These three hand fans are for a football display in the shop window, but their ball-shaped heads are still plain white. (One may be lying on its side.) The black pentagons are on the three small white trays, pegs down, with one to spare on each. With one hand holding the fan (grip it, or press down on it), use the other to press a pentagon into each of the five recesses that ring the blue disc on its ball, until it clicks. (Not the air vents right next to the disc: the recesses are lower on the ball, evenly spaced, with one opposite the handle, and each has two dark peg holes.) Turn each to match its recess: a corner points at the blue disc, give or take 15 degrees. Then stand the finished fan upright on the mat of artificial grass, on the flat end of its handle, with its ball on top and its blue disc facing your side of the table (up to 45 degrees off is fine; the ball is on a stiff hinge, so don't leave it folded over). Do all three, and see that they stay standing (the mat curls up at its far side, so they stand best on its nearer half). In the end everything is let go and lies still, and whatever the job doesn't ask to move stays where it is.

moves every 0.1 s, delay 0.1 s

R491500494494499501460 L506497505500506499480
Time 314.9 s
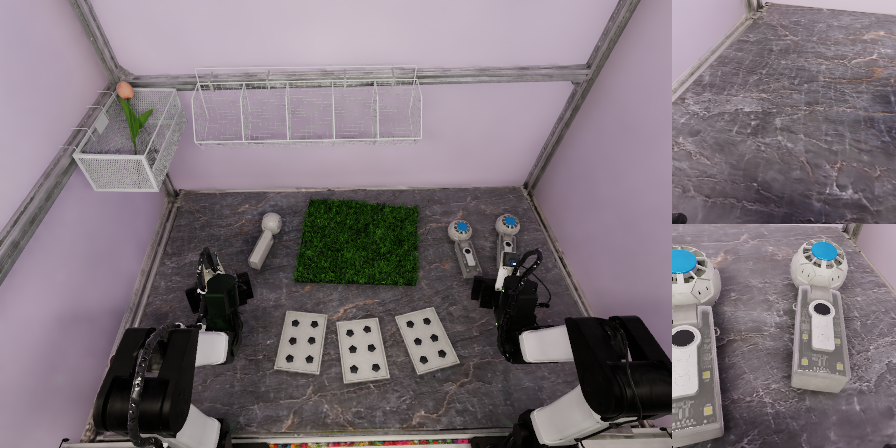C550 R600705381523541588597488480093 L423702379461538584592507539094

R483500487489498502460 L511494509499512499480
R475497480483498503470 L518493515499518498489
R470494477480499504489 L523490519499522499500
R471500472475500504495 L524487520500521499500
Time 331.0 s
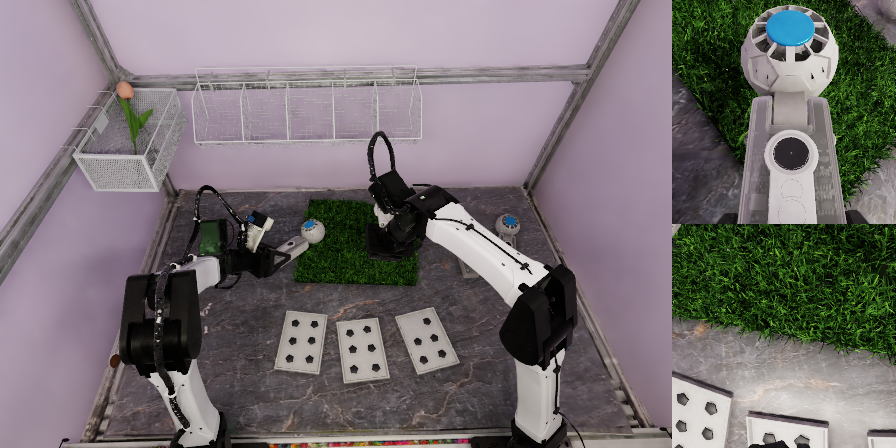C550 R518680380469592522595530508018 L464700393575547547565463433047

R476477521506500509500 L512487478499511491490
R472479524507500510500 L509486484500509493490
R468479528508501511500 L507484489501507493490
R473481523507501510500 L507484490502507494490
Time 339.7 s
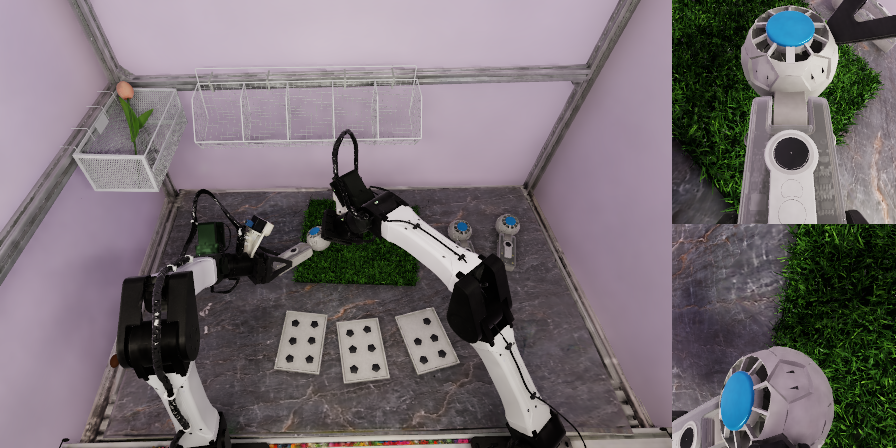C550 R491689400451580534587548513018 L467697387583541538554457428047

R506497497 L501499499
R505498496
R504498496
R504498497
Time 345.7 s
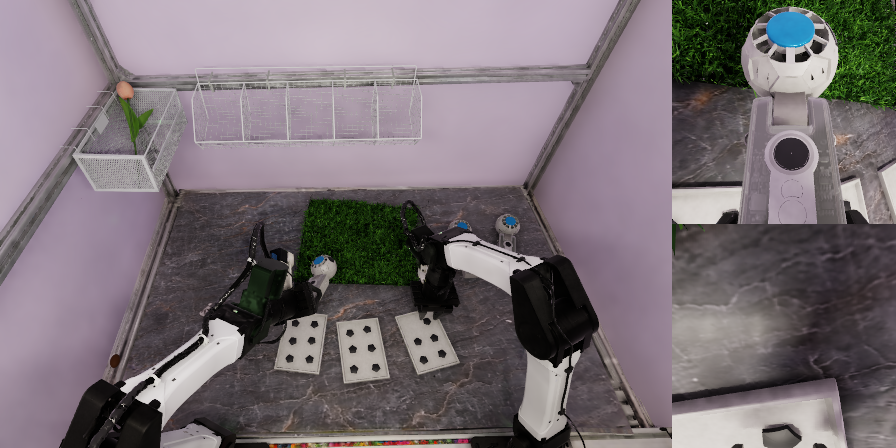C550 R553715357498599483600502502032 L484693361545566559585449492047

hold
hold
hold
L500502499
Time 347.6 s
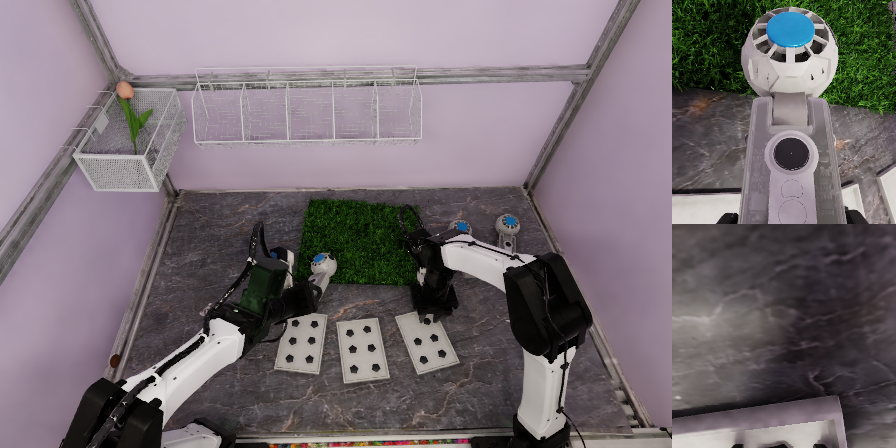C550 R554718357500598480600501502032 L484692361545566560585448492047

R501513494495498498500
R501512494496498499500
R501512494496498499500
R501511494497498499492
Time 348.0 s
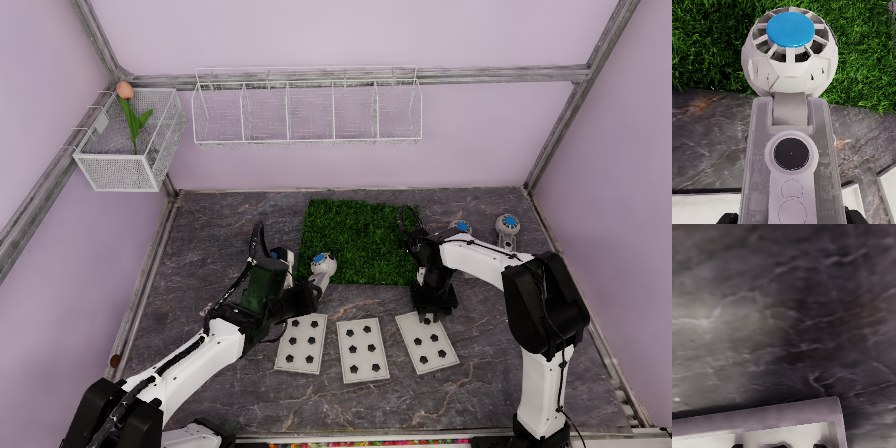C550 R554718357500598479600500502032 L484692361545566560585448492047

R500510495498498499492
R500509495498498500492
R499508496498498500495
R499508496498498500494
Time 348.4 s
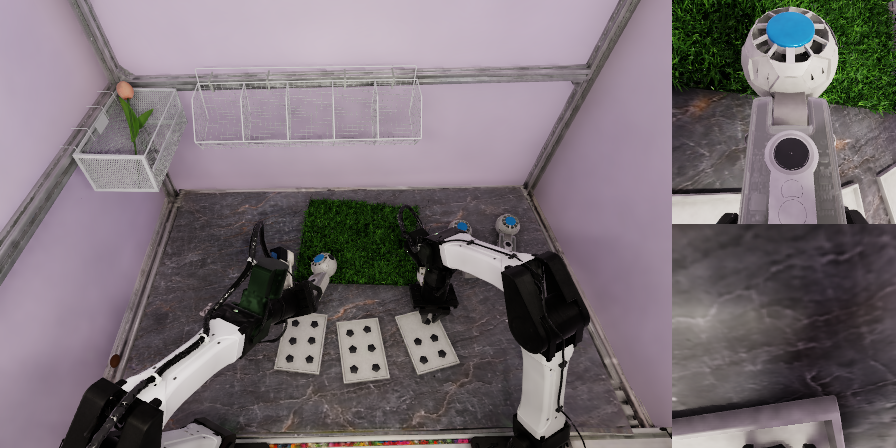C550 R554718357501598479600500502022 L484692361545566560585448492047

R499508496
R499508496499498500493
R499508496499498500493
R499508496499498500494
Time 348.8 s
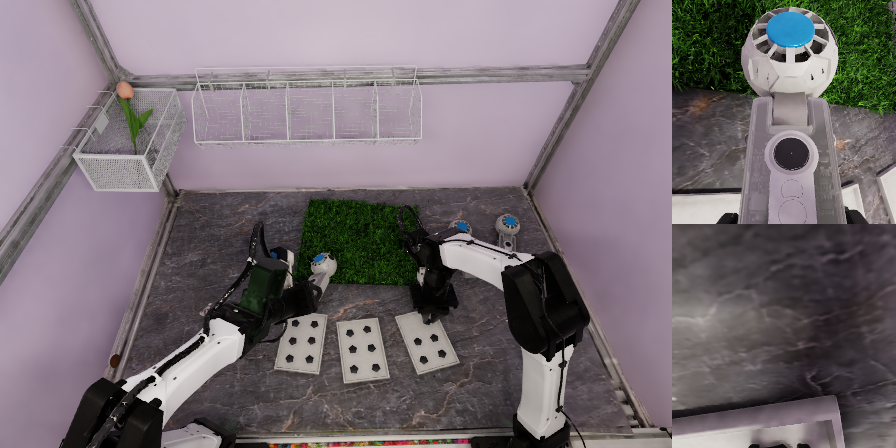C550 R554718357501598479600500503018 L484692361545566560585448492047

R499508496499498500504
R499508496
R499508496
R499508496
R499508496
R499508496
R499508496
R499508496
R499508496
R499508496
R499508496
R499508496
R499508496
R499508496
R499508496
R500503498
R502497500
R501487500500500501500
R501476500502501501500
R491459502508504504500
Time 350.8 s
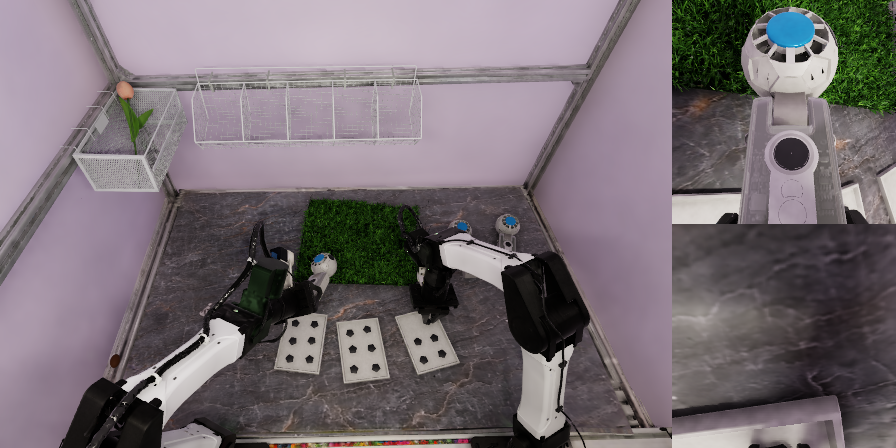C550 R554717356501598478600500503018 L484692361545566560585449492047

R481442505514507507500
R466430510520510509500
R456426513523512511500
R450433513522513510500
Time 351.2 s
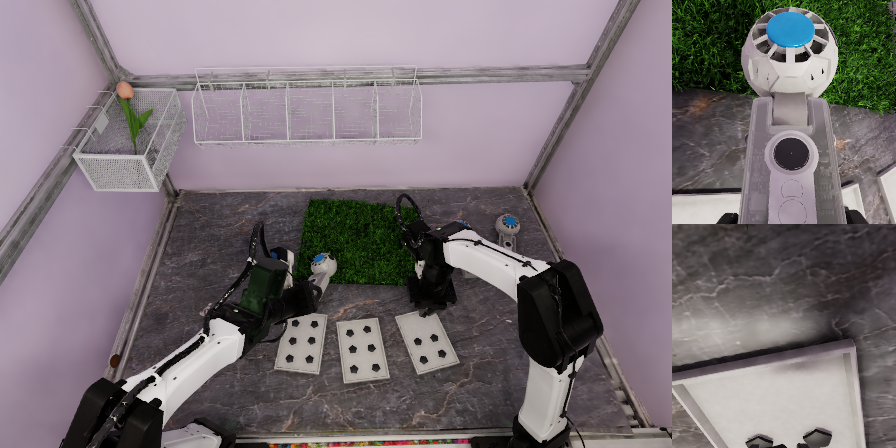C550 R546703358494600492600506499018 L484692361545566560585449492047

R450440512519515509500
R448445515518515509500
R448445517518515509500
R454454516515513507500
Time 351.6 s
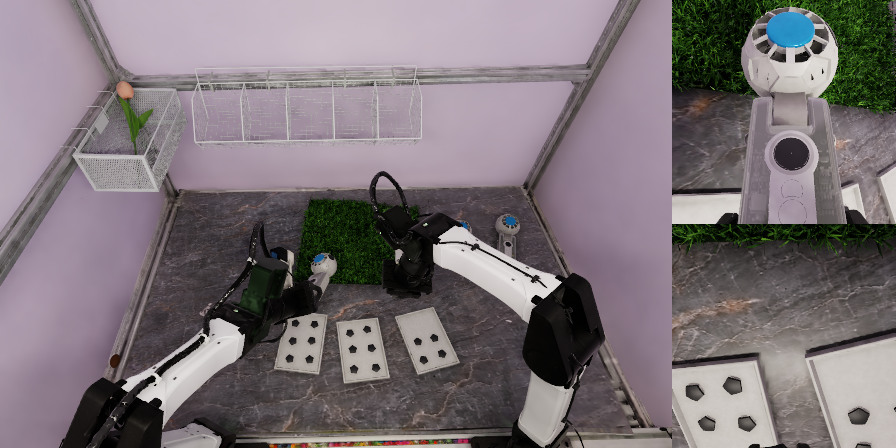C550 R530690360487599508599514493018 L484692361545566560585449492047

R460465515511512505500
R466473514509511503500
R467476514508510502500
R465475514508509503500
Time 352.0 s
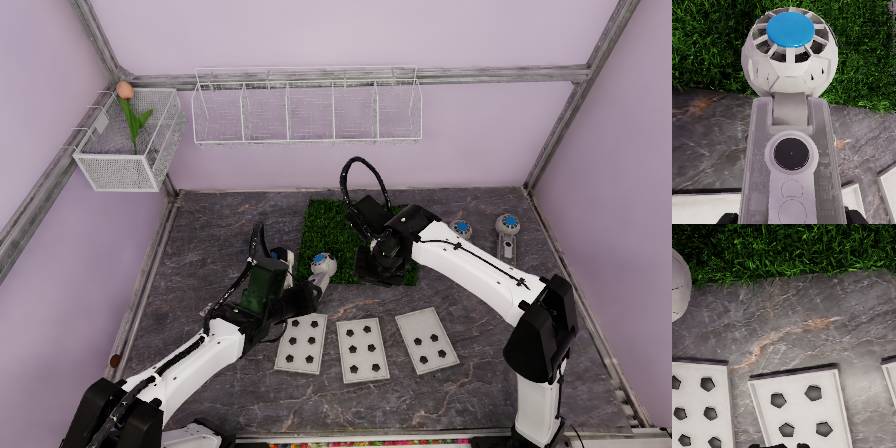C550 R515682364483597519597520487018 L484692361545566560585449492047

R464474514508508503500
R465481515507507503500
R467488516507507502500
R470494516506506501500
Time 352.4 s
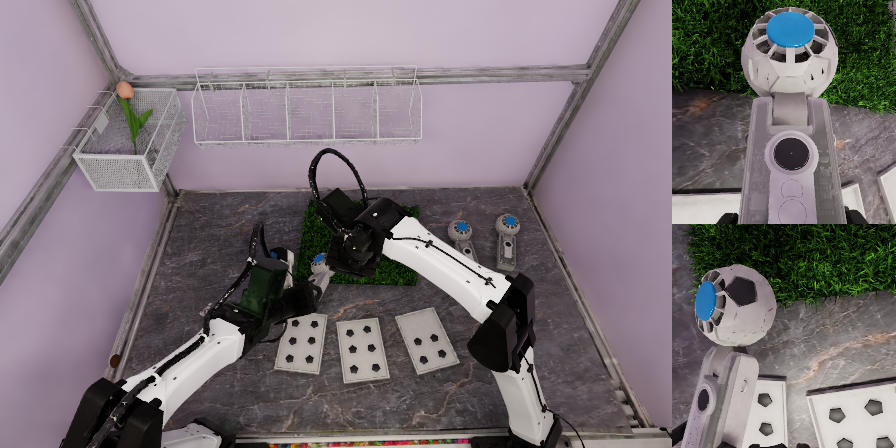C550 R499678369481594527596524484018 L484692361545566560585449492047

R482494511504505500500
R492499510503504500500
R501502508503504500500
R502503510504504501500
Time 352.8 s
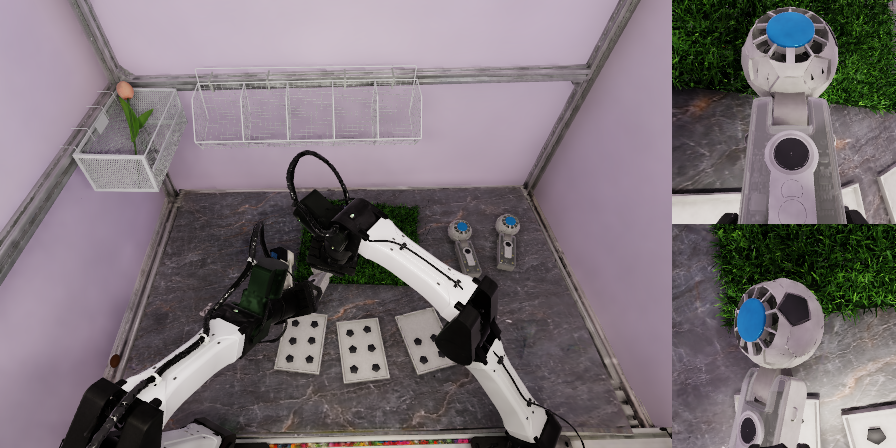C550 R493681372482594528596523483018 L484692361545566560585449492047

R500504512504503502500
R497495513506503504500
R495489514507503506500
R495490513506503505500
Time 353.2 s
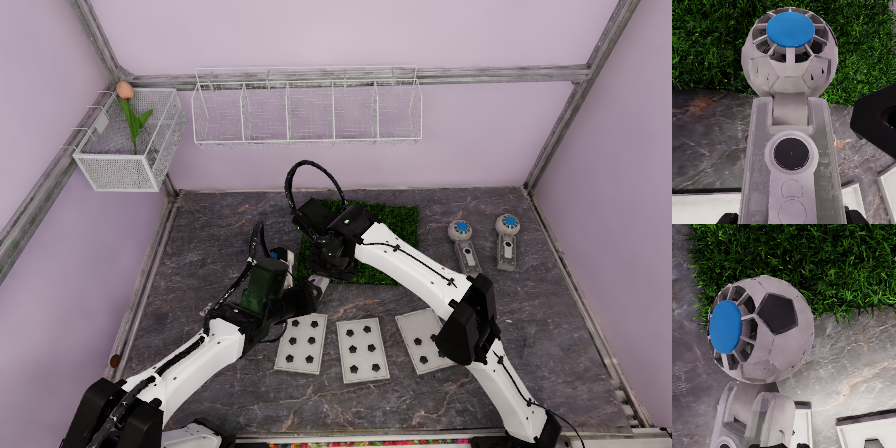C550 R492688372485595527596521482018 L484692361545566560585449492047

R497490513506502505500
R496490512506502504500
R497493512505502504500
R498490511505503504500
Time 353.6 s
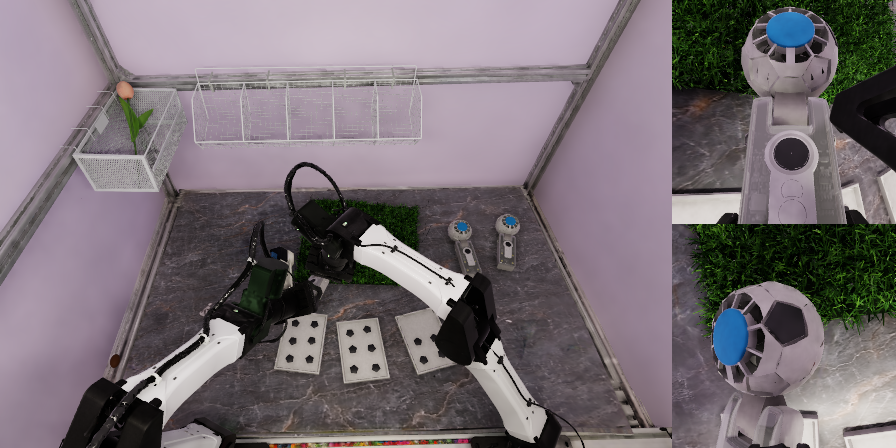C550 R491689373484595528596522482018 L484692361545566560585449492047

R499490510505503503500
R500490509504503503500
R500489509504502503500
R500489509504502503500
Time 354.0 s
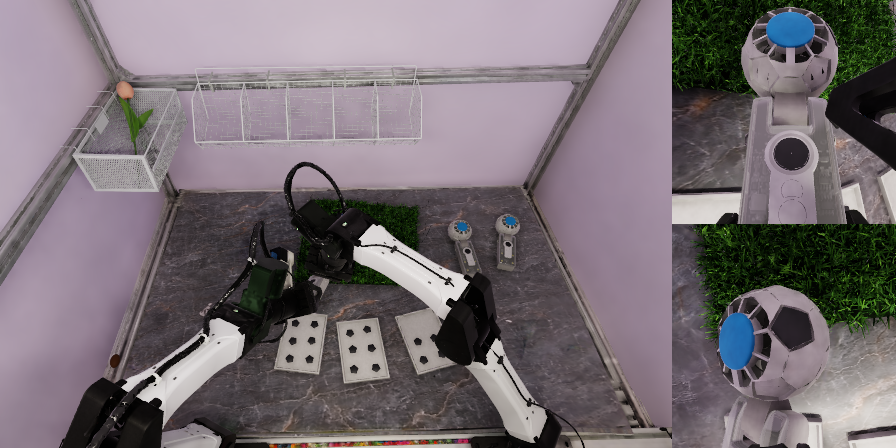C550 R491690373483594528596523482018 L484693361545566560585449492047

R500489509504502503500
R501490508504502502500
R501491506503502502500
R500491503502501502500
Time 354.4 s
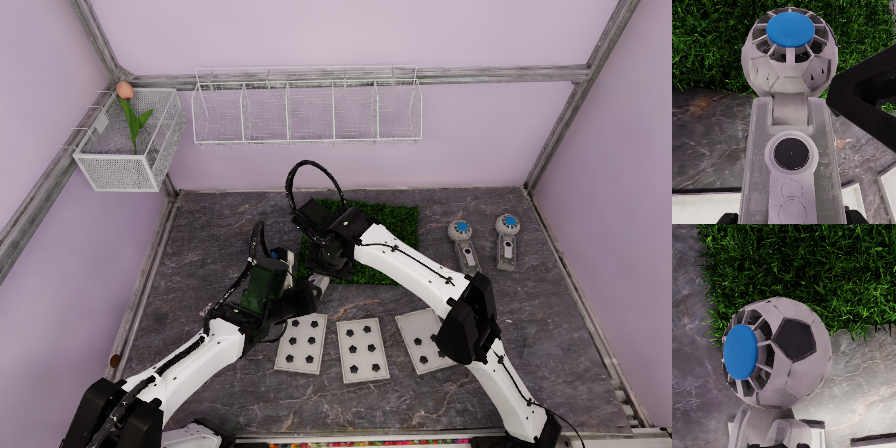C550 R491689375483594531595524481018 L484693361545566560585449492047

R500492501
R500492500
R500493500
R500493500
R500493500
R500493500
R500493499
R500494499
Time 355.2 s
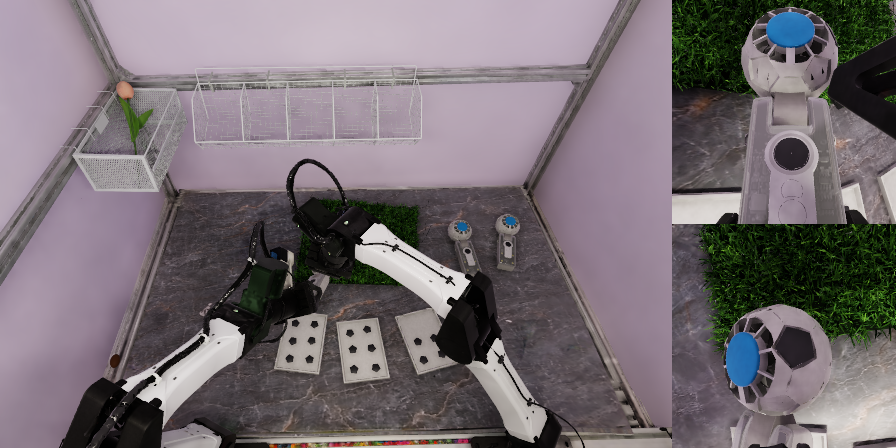C550 R491689376482593531595525480018 L484693361545566560585449492047

R500496500
hold
R500502500
R499503500
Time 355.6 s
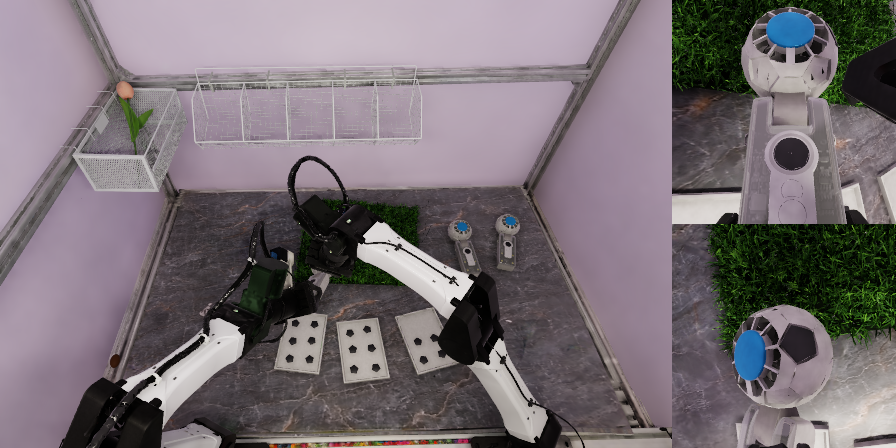C550 R491686376481593532595526481018 L484693361545566560585449492047

R499502499
R500502500
R499502499
R499502499
R499502499
R500503500
R500503499
R500503499
R500506499
R500509499
R500511499
R500511500
R499507503
R498505505
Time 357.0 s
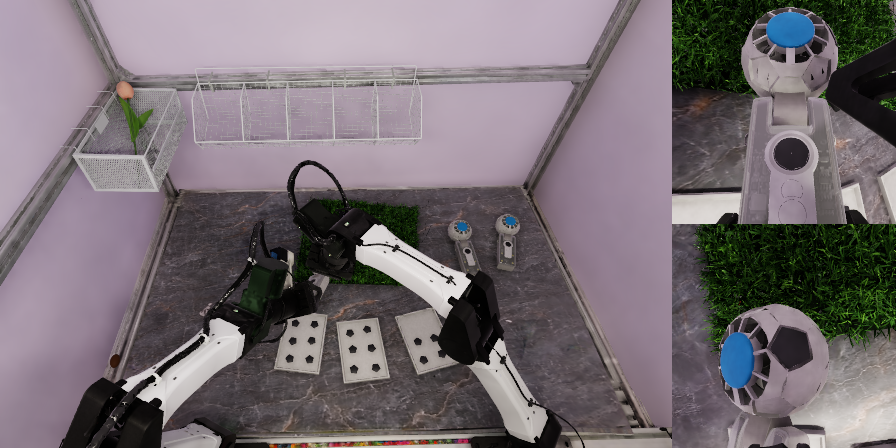C550 R491690376482593531595525480018 L484693361545566560585449492047

R499505505
R500505503
R500506502
R500506500
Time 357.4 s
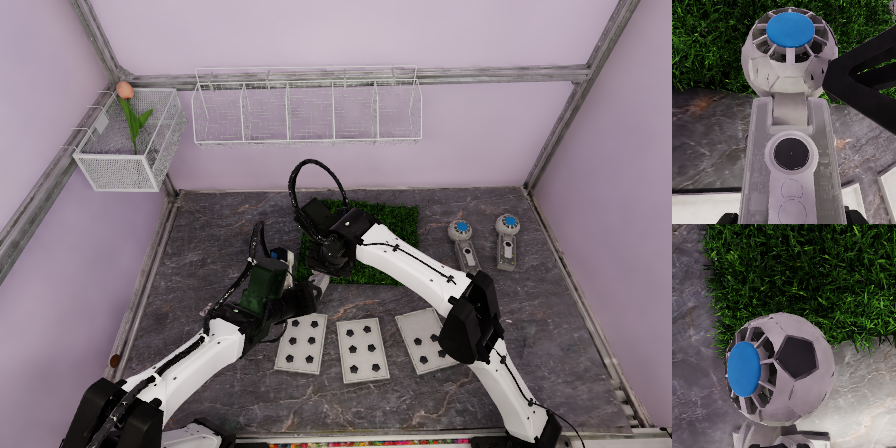C550 R491690377481593532594526480018 L484693361545566560585449492047

R500506500
R500506500
R500506500
R501505500
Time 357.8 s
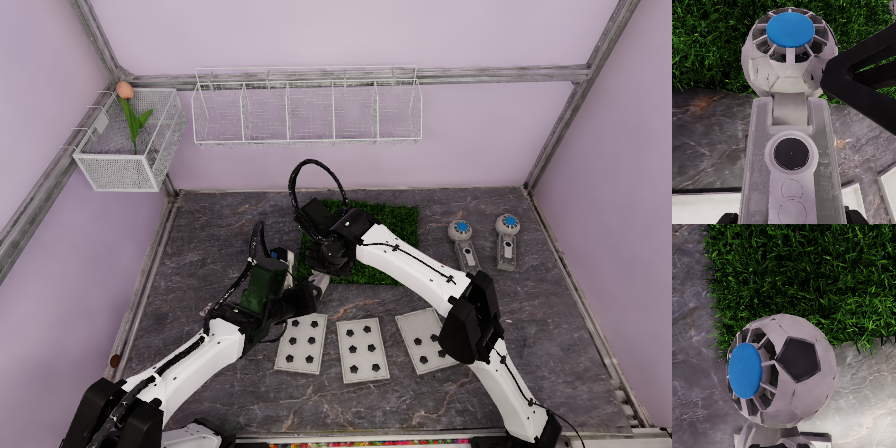C550 R491690377481593532594526480018 L484693361545566560585449492047

R501504500
R500503500
hold
hold
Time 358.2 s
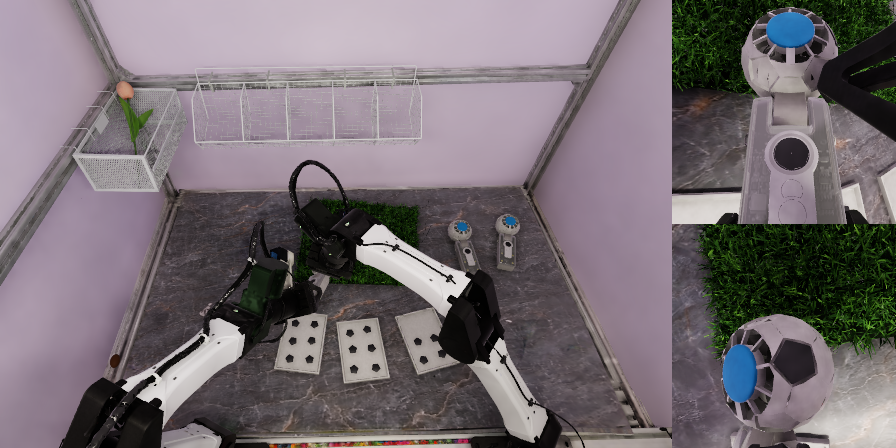C550 R491691377481593532595526480018 L484693361545566560585449492047

R500502500
R500503500
R500504500
R500505501
R500505502
R500504502
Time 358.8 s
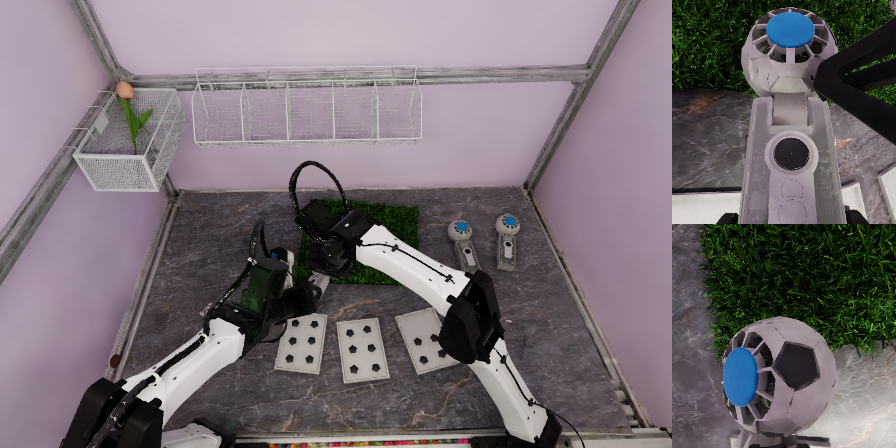C550 R491691377481593532595526481018 L484693361545566560585449492047

R500506503
R500507504
R499510505
R499512506
R498515507
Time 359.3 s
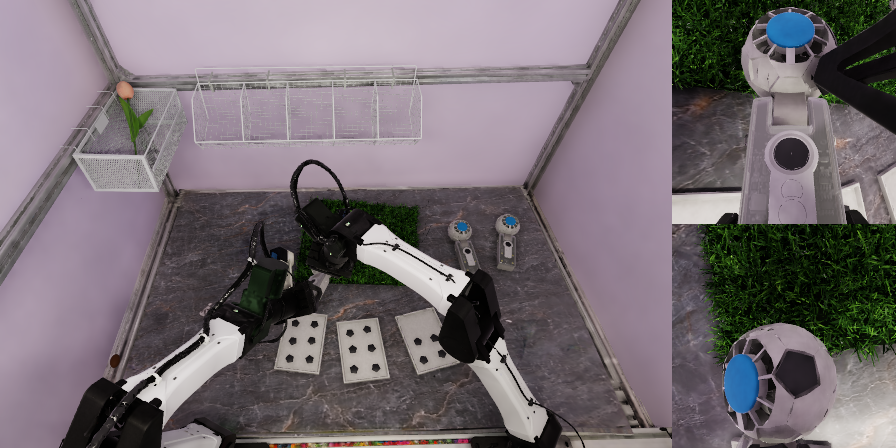C550 R491692378481593532594527481018 L484693361545566560585449492047

R497516508
R497513507
R498512507
R499509505 L501498500
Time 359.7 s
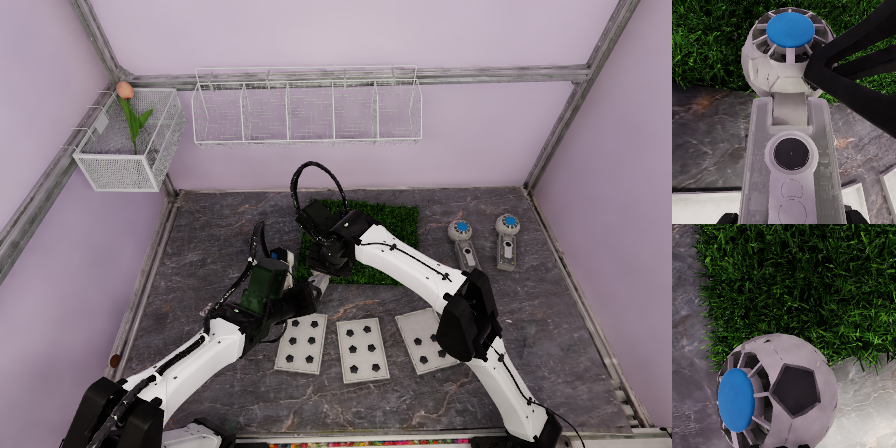C550 R491694379481593532595526481018 L483693361545567560586449493047

R499507504 L501497500
R499507504 L501497500
R499504501 L501497500
R498500497 L501497500
R500499496 L501497500
R501498495 L501497500
R502499496 L501497500
R502499496 L501497500
R502499496 L501497500
R502499496 L501497500
R502499496 L501497500
R503498496 L502497500
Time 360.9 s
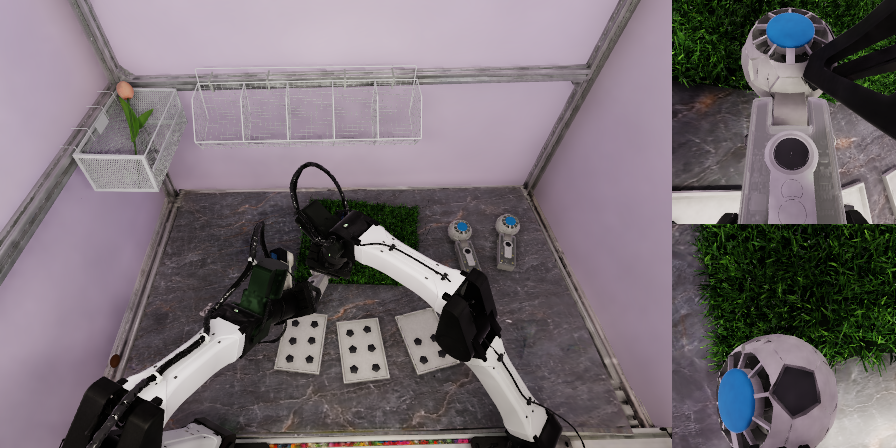C550 R490694379480593532595526481018 L483694361544567560586449493047

R503497497 L502496501
R503497498 L502496501
R503497499 L501496502
R503497499 L501497502
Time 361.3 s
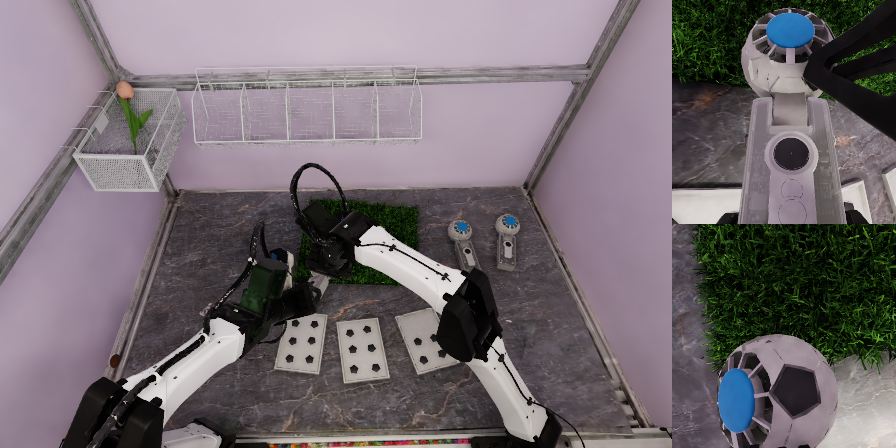C550 R491694379480593532594527481018 L483693361545567559586449493047

R503498499 L501497502
R502499499 L501498502
hold
hold
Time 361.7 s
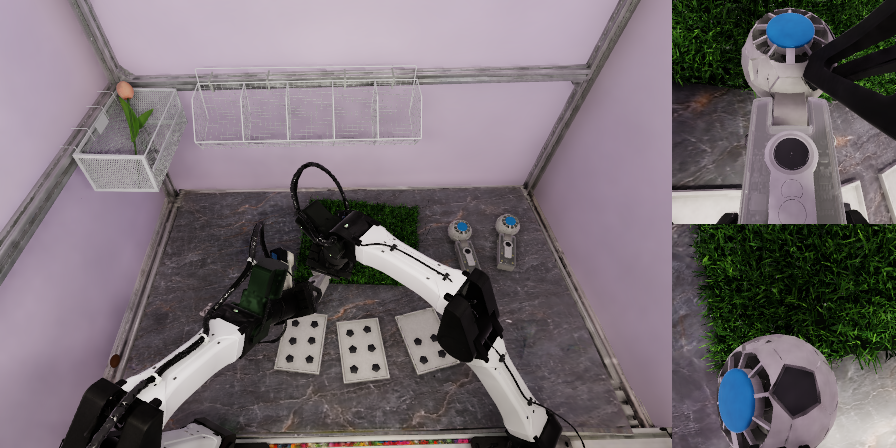C550 R491694379481593532594526480018 L484693361545567559585449492047

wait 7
R500499500500499500527
R500498499500499500527
R500493497500499500515
R498486496 L500502498
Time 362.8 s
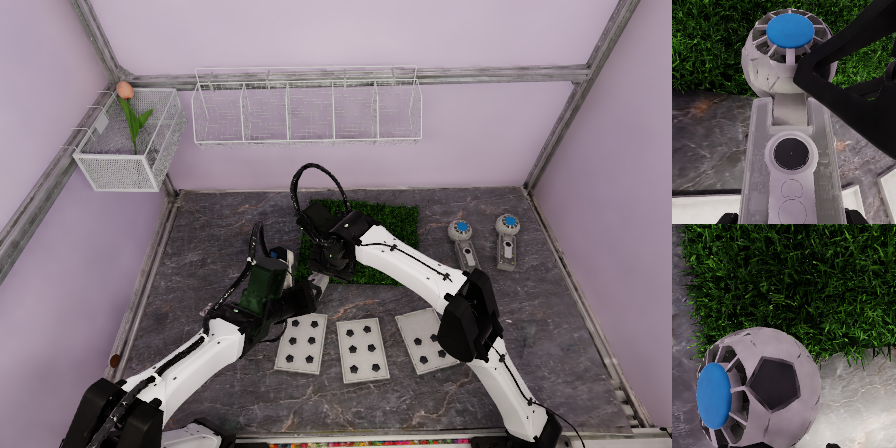C550 R492694378484593532595524479043 L484692362545565561585448492047

R499479494 L500502498
R500475493 L499505496497501502490
R500468491501499503500 L497508494496500502490
R502463490502499503500 L496511494494500503490
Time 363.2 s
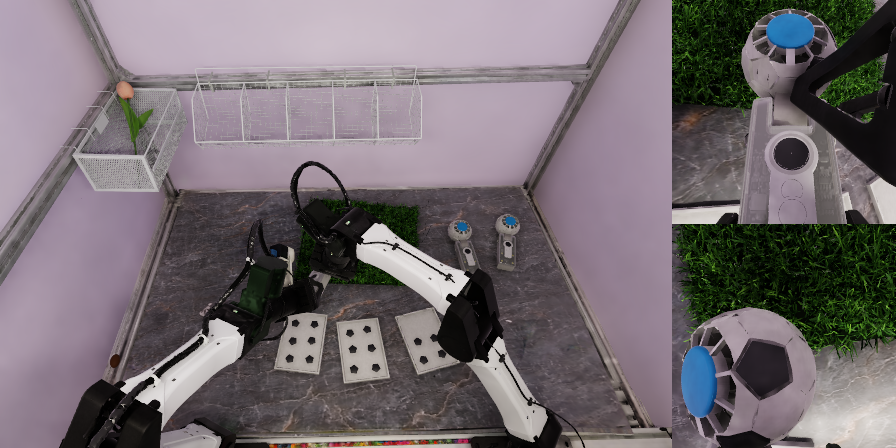C550 R494691377486594530595521479043 L485690363547562563584447489047

R504454488502498504500 L496511494494499503490
R507448487502498504500 L496511494495499503490
R517449486501499504500 L496509505500504503490
R526456485500499503500 L496506516507509503490
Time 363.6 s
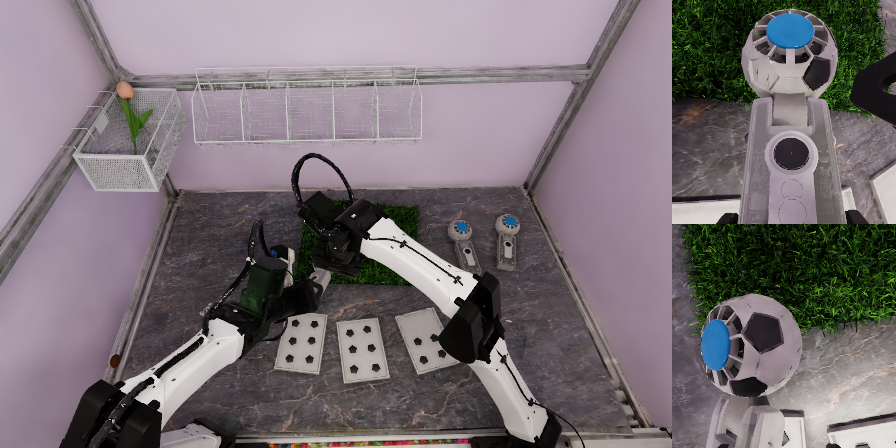C550 R496683374486595529596521479043 L484691362547564561585448490047

R534467483499498502500 L496503524513514503490
R535475483498497501500 L497498529518516502490
R536485485498497502500 L499493528522519502490
R533491486499496503500 L500491526523520502490
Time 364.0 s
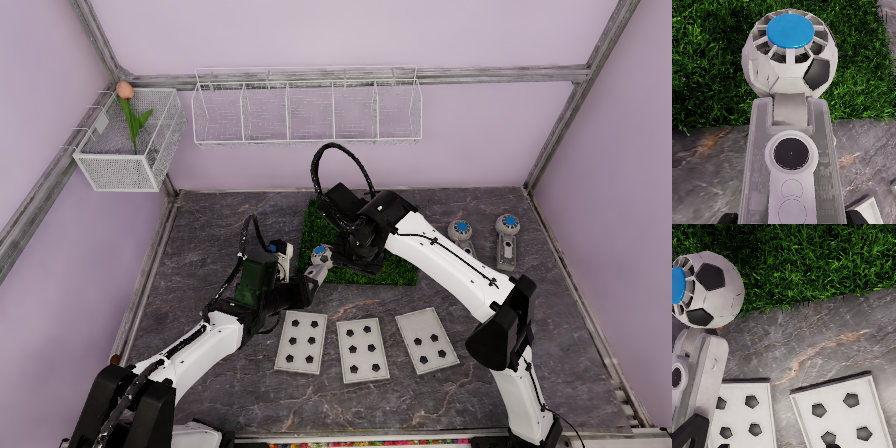C550 R510673367489596526596517479043 L481692370551559562585454474047

R532497486499495503500 L499492523524520503490
R527498489500495505500 L497493521525519503490
R525501492501495505488 L496492519526519504490
R525504492501495505488 L494493516526518504490
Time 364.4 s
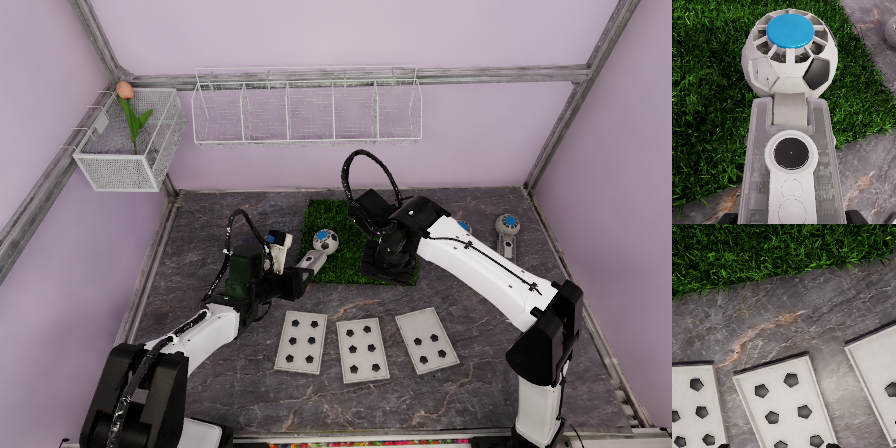C550 R523675361492597521597512479040 L479691376558549565581463455047

R524507492501495505494 L493495512526518505490
R524509493500495505500 L492496510526517506490
R522512493500495505500 L491498507525516507490
R522514494500495505500 L490500504525516507490
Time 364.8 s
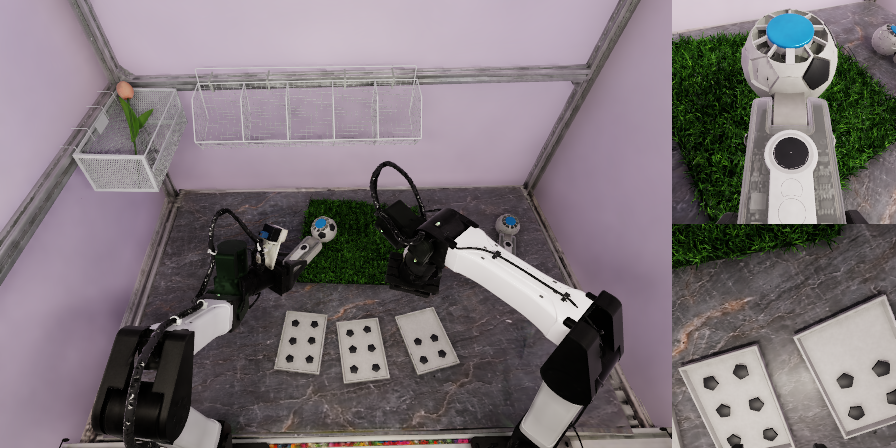C550 R537681355494598516598509480032 L474688383565535567575483436047

R521517493500494505500 L489501501525515508490
R520518494500494504500 L488502499525515508490
R518520495501494504500 L487503497525514509490
R516523495500494504500 L487503496525513509490
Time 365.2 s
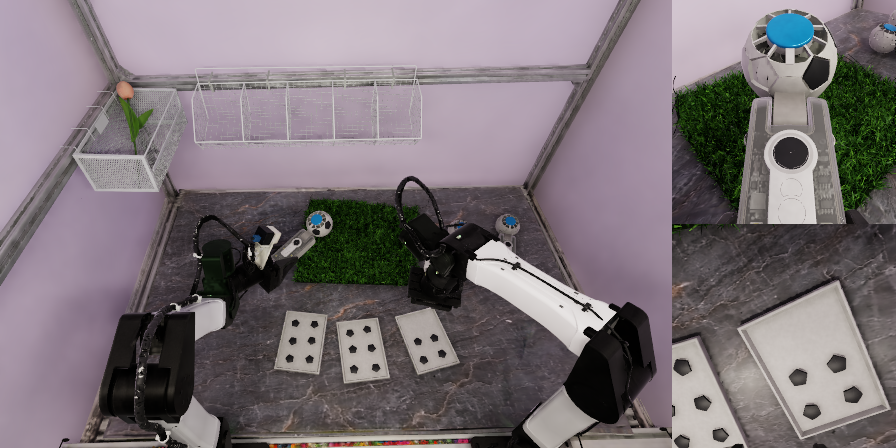C550 R547687351496599512598506481032 L469687386569526567569503428047

R513527496500494504500 L487505493525513509490
R511528498500494504500 L487506491524513509490
R508531499500494504500 L487506490524512510490
R505530501501494504500 L488507488522511510490
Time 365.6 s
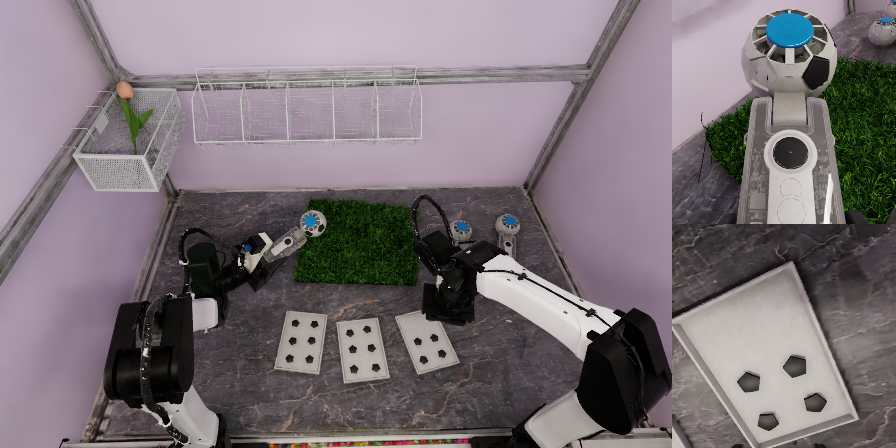C550 R555698346499600506599502484032 L463686388573517566561528426047

R500521504502495505500 L493507488517509507490
R493518507503496505500 L496509488512508505490
R490517509503496505500 L497511488508507504490
R489519507502497504500 L497512488505506503490
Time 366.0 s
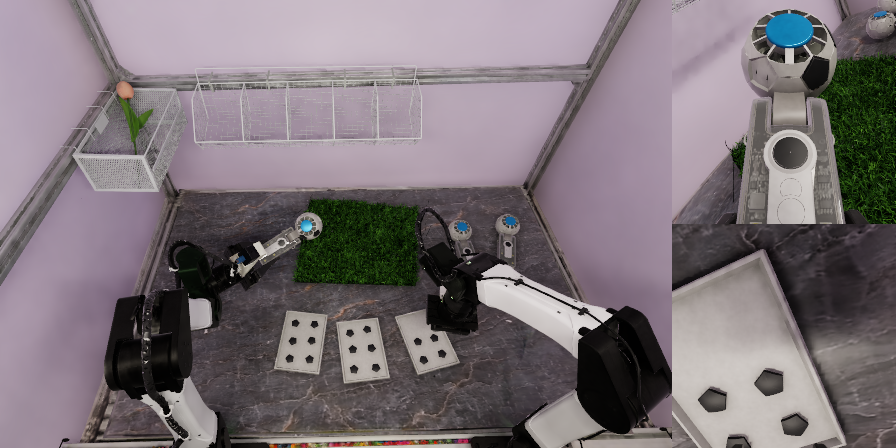C550 R558706345499600505599501487032 L460684387577509563552549430047

R490520505501497504500 L496514489503504502490
R491519504500497503500 L497515490501504501490
R491516504500497503500 L498516490500503501490
R491514505500497503500 L498516491
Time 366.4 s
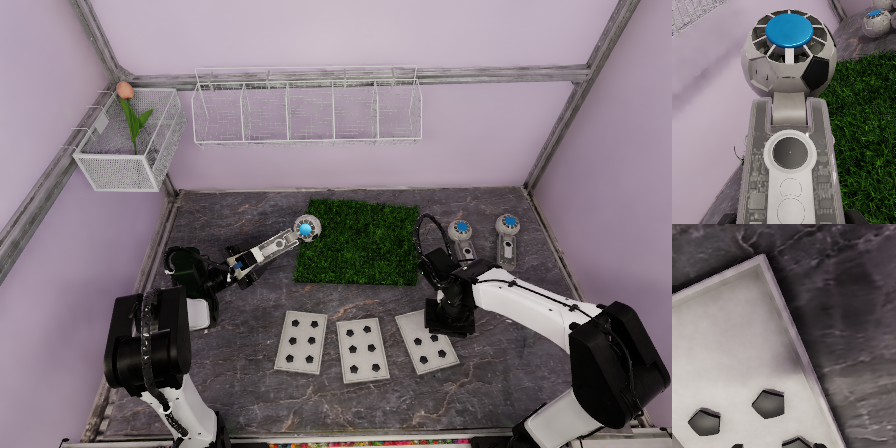C550 R558710345500600504599501487032 L458683386578508562548556433047

R491514504500497504500 L498516491498502500490
R492514503500497503500 L498517491498502500490
R492514502500498503500 L497518491497502500490
R492511502500498503500 L498518491496502499490
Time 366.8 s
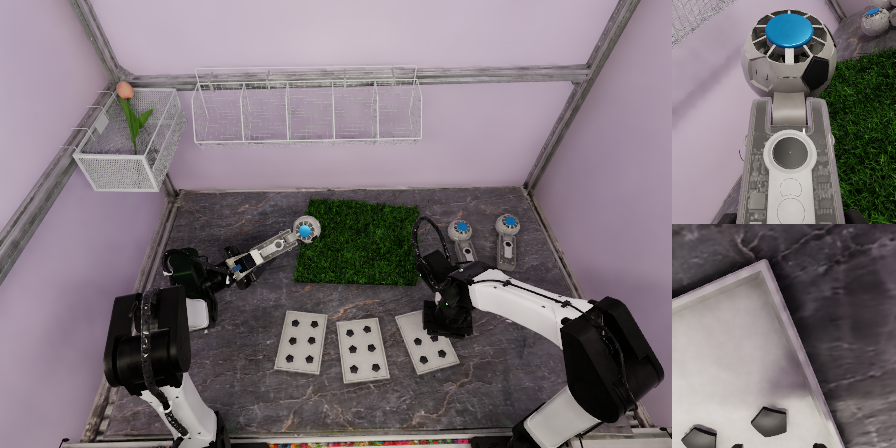C550 R558713346500600504599500488032 L458683386578507562546560435047

R492509502500498504500 L499517492495502498490
R492506502500498504500 L500517492495501498490
R492506502500498503500 L500517492494501498490
R492506501500498503500 L500517492494501498490
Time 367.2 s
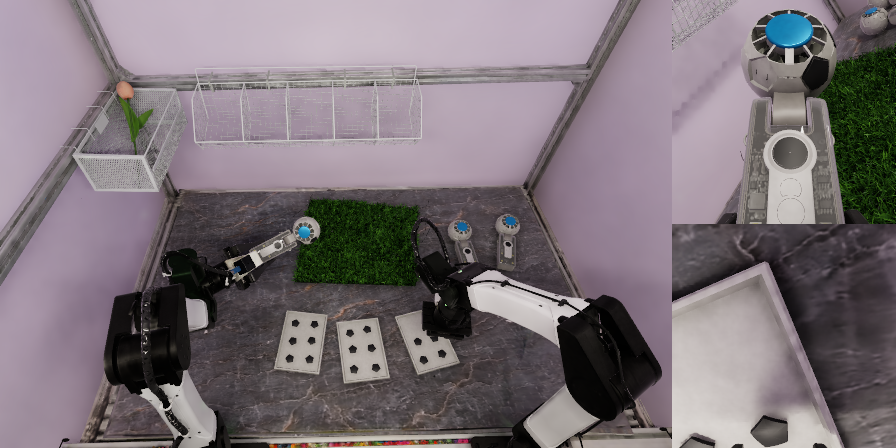C550 R557714346500600504599501488032 L457684386579506561545561435047

R492506501500498503500 L500515494494501498490
R493505501500498503500 L500509496496501498490
R495503501 L500503498
R497501501
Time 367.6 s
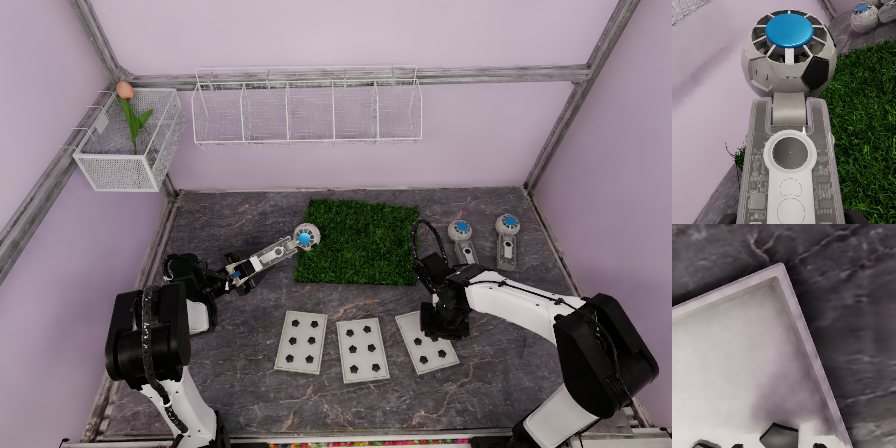C550 R556715346498600504599503489032 L457687384579508560546558432047

hold
hold
hold
hold
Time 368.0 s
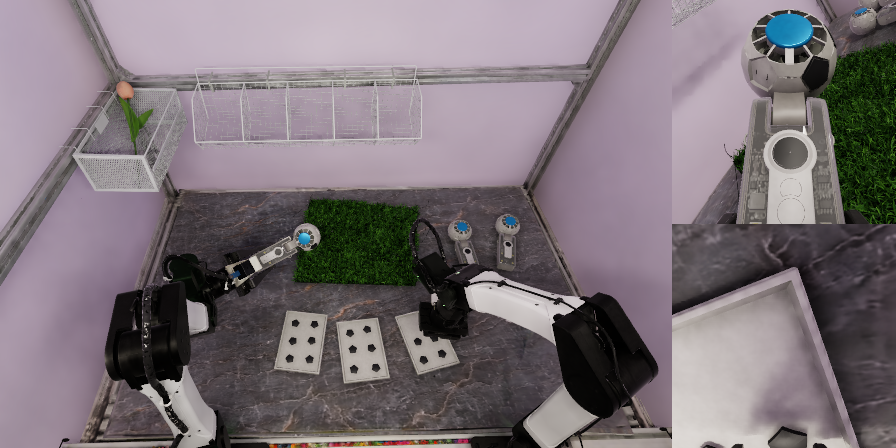C550 R555715346497600504599504490032 L458687384580507560546557432047

R503504499498502499500
R505508499496504498500
R505511497495504497500
R504510497496503497500
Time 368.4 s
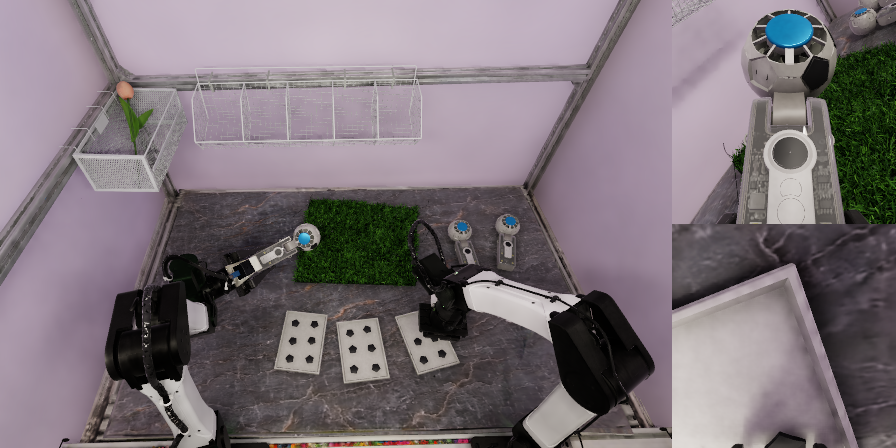C550 R556718346498600501599502490032 L458687384580507560546557432047

R503506498497503498500
R504508498496503498500
R505511497495503497500
R505511496496503497500
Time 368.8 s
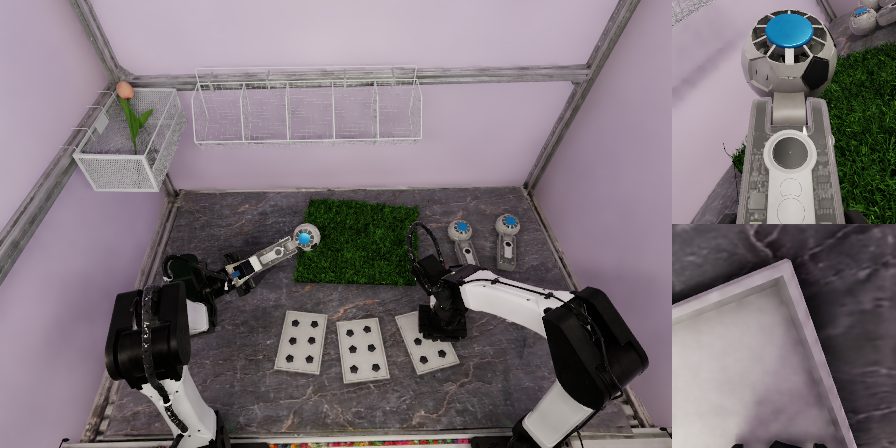C550 R556718346499600500599501490032 L457687384580507560546557432047

R504511496496503498500
R504511496497503498500
R504510497497503498492
R504509497498503498492
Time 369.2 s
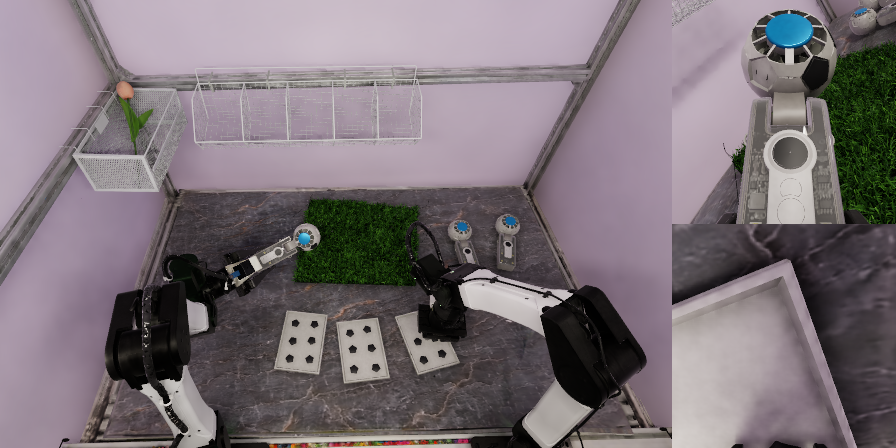C550 R556718346500600499599500490030 L457687384580507560546557432047

R504508498498503499492
R503507498498503499495
R503507498498502499494
R503507498
